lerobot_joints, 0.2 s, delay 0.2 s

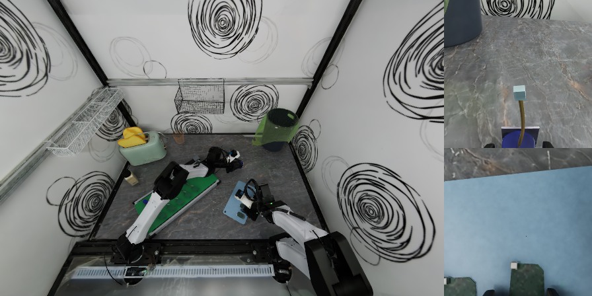R joints 14 66 17 -17 -22 -36, 193 -191 17, 28 45 -85, 82 -57 -3, 37. L joints -37 152 105 28 41 12, 450 -185 47, 15 -95 -26, -99 -16 1, 35. Camera -55 -71 801, 64 0 -77, 0 -100 0
{"right_j1.pos": 14.0, "right_j2.pos": 66.1, "right_j3.pos": 17.5, "right_j4.pos": -17.1, "right_j5.pos": -21.6, "right_j6.pos": -35.7, "right_grip.pos": 40, "left_j1.pos": -37.3, "left_j2.pos": 152.2, "left_j3.pos": 104.9, "left_j4.pos": 27.8, "left_j5.pos": 41.3, "left_j6.pos": 12.0, "left_grip.pos": 38}

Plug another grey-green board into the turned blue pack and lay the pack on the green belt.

{"right_j1.pos": 14.0, "right_j2.pos": 66.4, "right_j3.pos": 17.2, "right_j4.pos": -16.5, "right_j5.pos": -20.3, "right_j6.pos": -35.8, "right_grip.pos": 40, "left_j1.pos": -37.4, "left_j2.pos": 152.3, "left_j3.pos": 104.8, "left_j4.pos": 27.8, "left_j5.pos": 40.7, "left_j6.pos": 11.8, "left_grip.pos": 39}
